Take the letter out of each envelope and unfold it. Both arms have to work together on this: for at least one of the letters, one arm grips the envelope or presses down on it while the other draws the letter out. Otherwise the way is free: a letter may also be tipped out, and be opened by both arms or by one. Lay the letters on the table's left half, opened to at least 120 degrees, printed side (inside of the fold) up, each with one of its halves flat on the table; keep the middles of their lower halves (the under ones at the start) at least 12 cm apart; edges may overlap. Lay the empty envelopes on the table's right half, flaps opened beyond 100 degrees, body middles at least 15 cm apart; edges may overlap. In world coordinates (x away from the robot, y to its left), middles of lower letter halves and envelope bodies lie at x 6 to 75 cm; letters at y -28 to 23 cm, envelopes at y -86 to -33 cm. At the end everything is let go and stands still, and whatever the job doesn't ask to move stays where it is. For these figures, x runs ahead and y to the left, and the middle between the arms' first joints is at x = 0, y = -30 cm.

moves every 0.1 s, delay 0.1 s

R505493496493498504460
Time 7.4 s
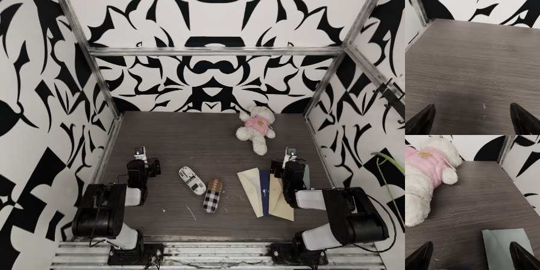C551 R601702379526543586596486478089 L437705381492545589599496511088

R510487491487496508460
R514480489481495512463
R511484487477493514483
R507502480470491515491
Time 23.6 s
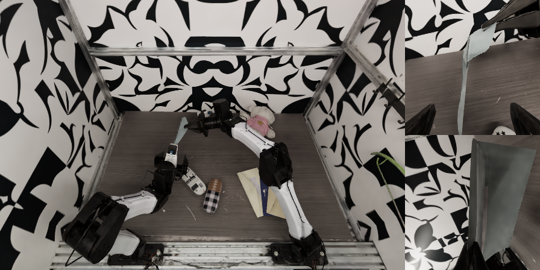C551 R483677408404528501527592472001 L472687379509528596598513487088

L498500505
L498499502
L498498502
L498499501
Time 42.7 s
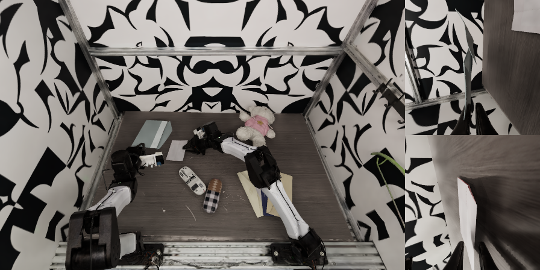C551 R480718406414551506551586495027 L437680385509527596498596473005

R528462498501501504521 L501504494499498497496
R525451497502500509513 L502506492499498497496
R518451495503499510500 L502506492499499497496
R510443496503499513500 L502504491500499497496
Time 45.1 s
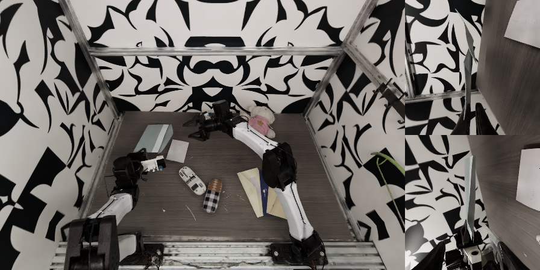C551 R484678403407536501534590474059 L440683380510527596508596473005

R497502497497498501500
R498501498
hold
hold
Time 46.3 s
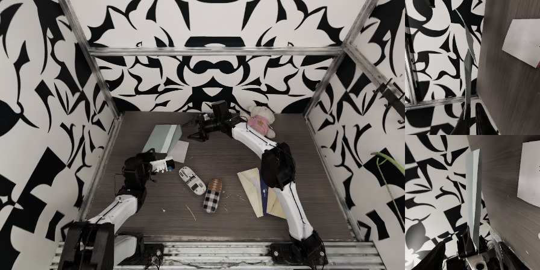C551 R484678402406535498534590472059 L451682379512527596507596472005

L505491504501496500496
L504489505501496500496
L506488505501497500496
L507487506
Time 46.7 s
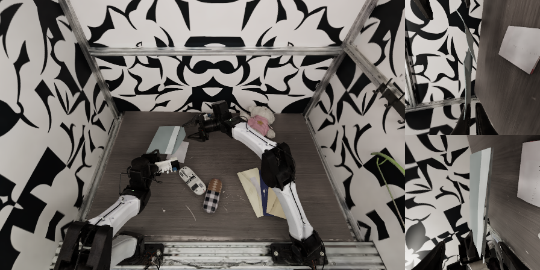C551 R484678402406535498534590472059 L454682378511528595507595471005

L506488505
L506488505
L506489505
L504488506
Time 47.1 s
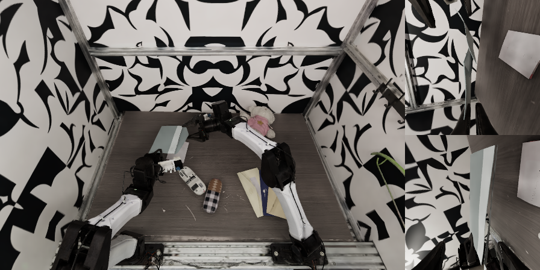C551 R484678402406535498534590472059 L458681378511529595507595471005

L502489506
L500490505
L499492505
L500492505
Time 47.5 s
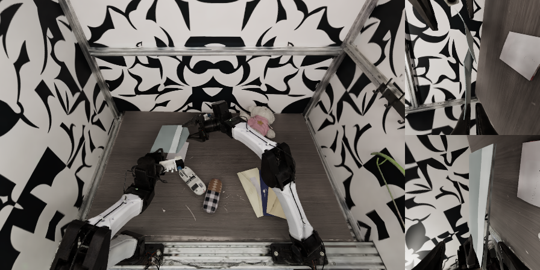C551 R484678402406535498534590472059 L458680378510528595507595471005

L500491505
L500491505
L500492505
L500496503
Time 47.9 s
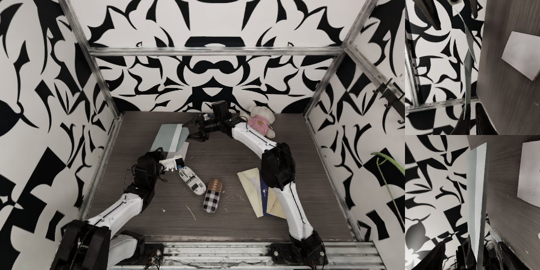C551 R484678402406535498534590472059 L458679379509527596507596472005

hold
L500503500
L500502500
hold
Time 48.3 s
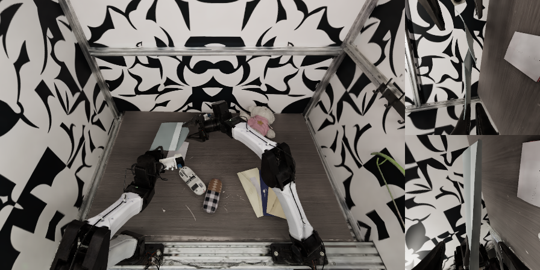C551 R484678402406535498534590472059 L458678379509527596508596473005

hold
hold
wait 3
R500500500500501500460
R500500500500501500460
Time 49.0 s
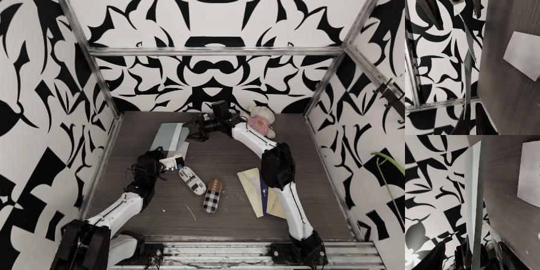C551 R484678402406535498534590472050 L458678379509527596507596472005

R500500500500501500460
R500500500500500500480
R500500500500500500495
hold
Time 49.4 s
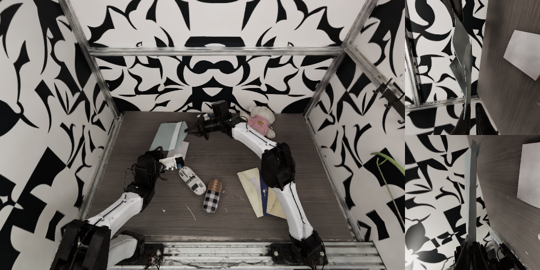C551 R484678402406535499534590472000 L458678379508527596508596472005

hold
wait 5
L500499499500500500518
R500499499 L500499498500500500518
R500495499 L499492484500500500514
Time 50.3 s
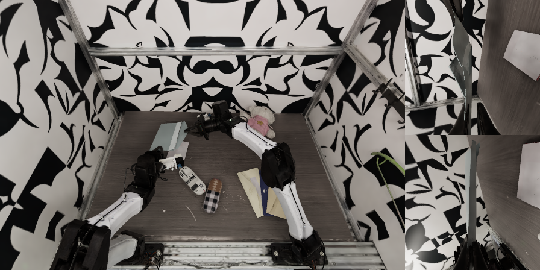C551 R484678402406535499534590472000 L458678379508527596508596472014

R500491499 L498486471
R500491499 L497488472
R500489500503500501500 L495497468
R501489501506500502500 L492510464493498502500
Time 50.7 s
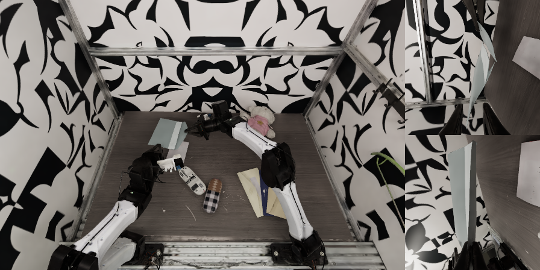C551 R484678402406535498534589471001 L459668373511520597509597479021

R501489501506500502500 L492515468492498502500
R507490503512501503500 L492516479493498502500
R514488506519501505500 L494524492491497502500
R524486510525501506500 L495526496491497503500
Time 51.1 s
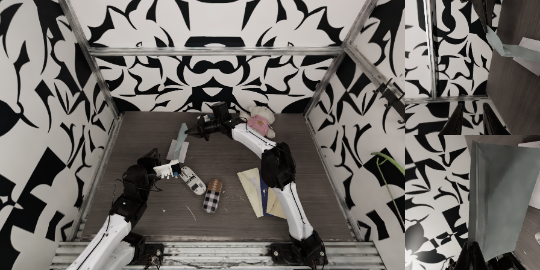C551 R484682401406535498534590472001 L458665365512519597510597480021

R529479516530501508500 L495520497494497502500
R538470513527503507500 L495523501492494499500
R543465504521503504500 L495527506490491495500
R541463494516502502500 L495531509488490493500
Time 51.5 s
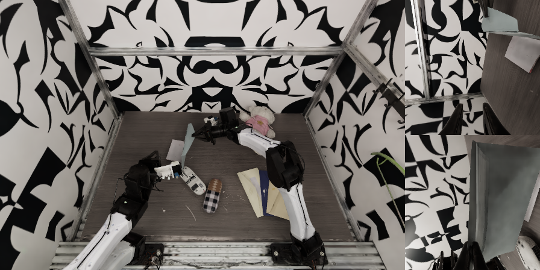C551 R494686402406534505533593484001 L458669365510526596510596473021

R539462489514502500500 L494529511488488492500
R540469485511502499500 L494521512490487490500
R540477484508502498500 L495512513492487490500
R542483483506502497500 L495512514492487489500
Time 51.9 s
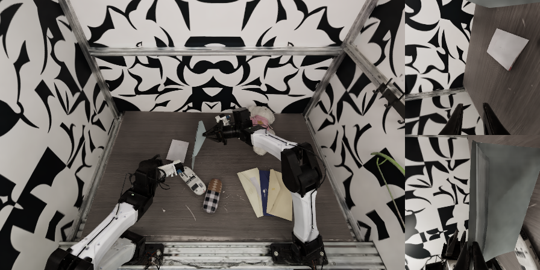C551 R506680399407535510534594490001 L458681369503540591519590460021

R542486481505502496500 L494515513491487490500
R540487479504502496500 L495516512491488490500
R539487476504501496500 L494517512490487490500
R539487474504500496500 L495516512490487490500
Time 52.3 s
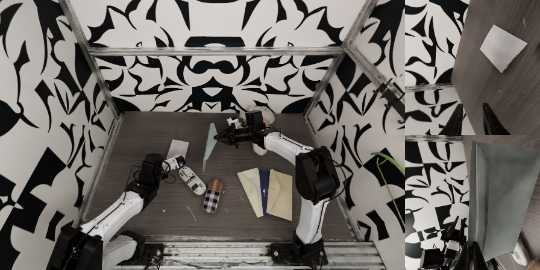C551 R518678393409539514537592489001 L458686373498550587531583453021

R538489473503499496500 L494516512490487491500
R537490470502498496500 L492516511489487491500
R536492467502497496500 L491517511489486491500
R535493464501497496500 L491517511488486491500
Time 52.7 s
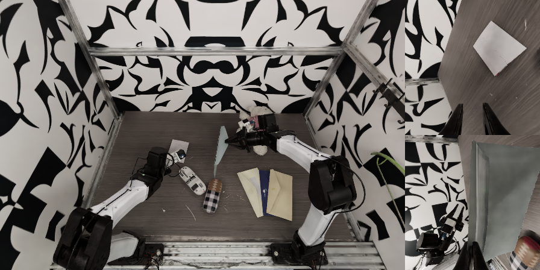C551 R530676386411543516542590489001 L458691378494559580544574449021

R535494463501497496500 L493517510488487491500
R535494462501497495500 L493517509488487490500
R534495462501497496500 L494517508488488490500
R535495462500497496500 L495517508487488490500
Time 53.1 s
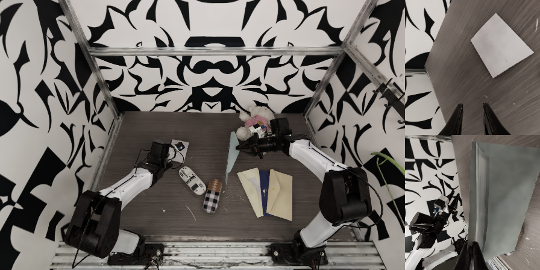C551 R541676377413547516546588489001 L456695383489568573557564448021

R537496462500497496500 L495517508486488490500
R535496464499497496500 L496516507486489490500
R536497466499497495500 L495516506485489490500
R537498467499498494500 L496517504485489490500
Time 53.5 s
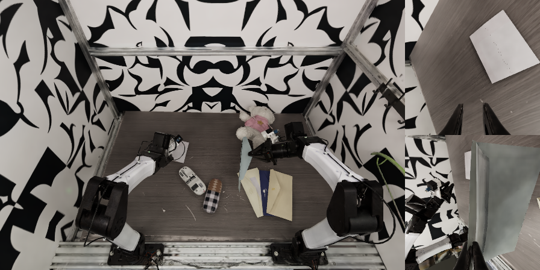C551 R553675369416552517551585489001 L456698388489576564568553449021

R536498470499498494500 L496516503485489490500
R538497473500500492500 L496516502485490491500
R540496475501500490500 L496516502485490491500
R543495477502501489500 L496516503484489490500
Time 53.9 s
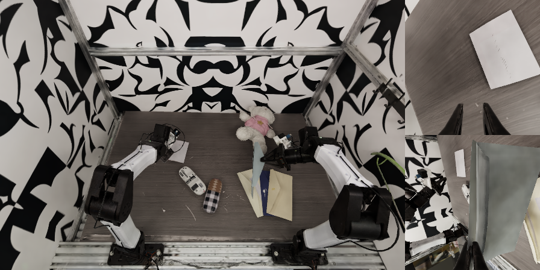C551 R565676363420557518556582487001 L455700392490584554578540452021

R530493482502500492500 L497514498487492493500
R529493482502500491500 L497514497487492493500
R533494481502500491500 L497515496486492493500
R541494481502502490500 L496515502485491492500
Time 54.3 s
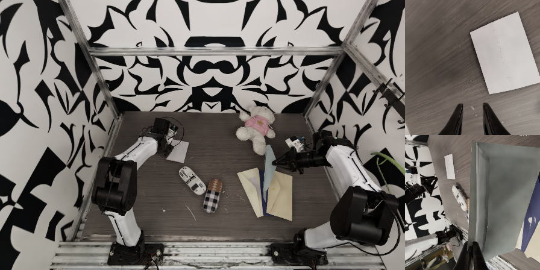C551 R577676360426564521562577485001 L455702395492589545584530456021

R533493484502501491500 L495513500488493493500
R530494483501500491500 L495513497487492493500
R533494482501500491500 L496513496486492492500
R541495482500502490500 L497514501485491491500
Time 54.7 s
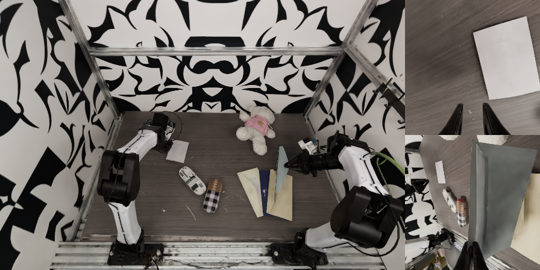C551 R589676357433570526568572484001 L454704399496593537590520460021

R530495484500500492500 L497513498487493493500
R528497484499500492500 L497514496485492492500
R531499483498500491500 L497513496484491491500
R536500483498502491500 L497513499484491491500
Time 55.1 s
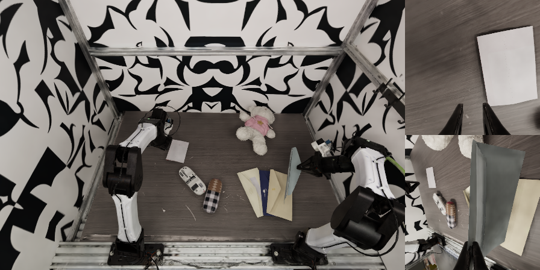C551 R601676355441575530574565483001 L454705403500596529594510467021

R539500483498503489500 L496514499481489490500
R539501481498503488500 L497514498479488488500
R528499484498502491500 L498513494481490490500
R527500483495497488500 L497513492479489489500
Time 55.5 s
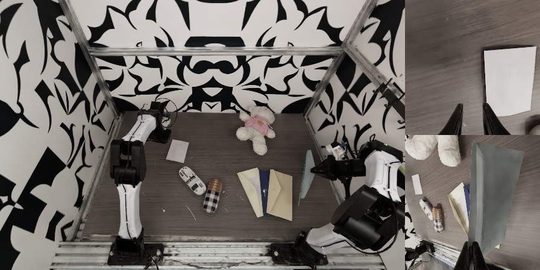C551 R614677352453581534580556478001 L453706410507598521597498476021

R527501483491491485500 L498511491477488487500
R531504482488488482500 L499510491481491490500
R532506479486487481500 L499511481484494493500
R529508476485487481500 L500510472485497496500
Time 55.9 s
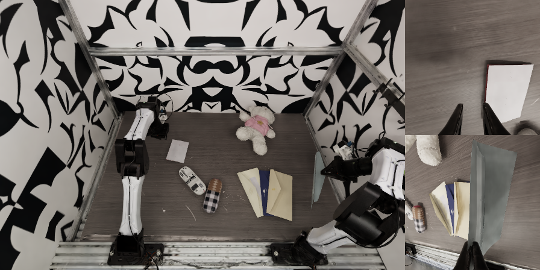C551 R624677350465589527589541480001 L452707415514598512598487487021

R528508475485486480500 L502508479489499497500
R526508475484486480500 L501507483491500498500
R525507476484486479500 L500507486492500498500
R524506475486488478500 L499507489494500499500
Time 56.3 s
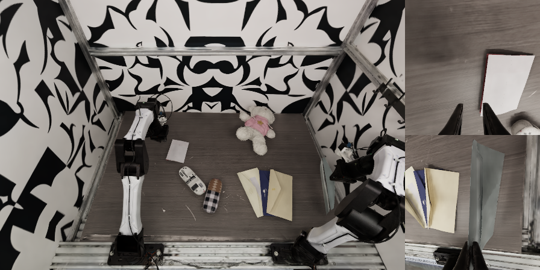C551 R632681345481597512597520487001 L452708411516599506598484490021

R523505475489489476500 L499506493496500499500
R522504469492492474500 L498504497
R521501465494494472500 L498503499
R520499468496495471500 L499503499
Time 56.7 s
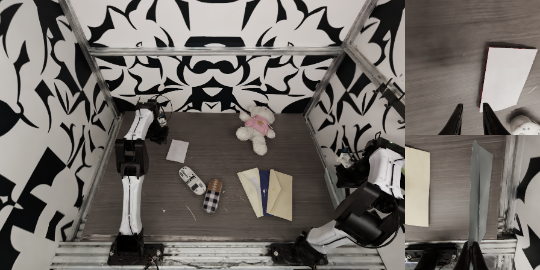C551 R638684338503600502600498495001 L452709409517598502598483491021

R520500472497496470500
R513511482497497470500
R507520490497497470500
R496525496498499474500
